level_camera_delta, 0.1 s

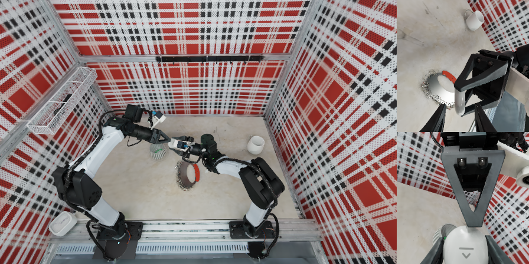R -126 640 457, -95 2 31, 26 -51 82, 50. L -156 615 464, 80 59 13, 54 -61 -58, 36. Camera 875, -1 77 64, 100 1 0

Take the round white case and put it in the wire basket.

R500500500500500500493 L504513508498497503499
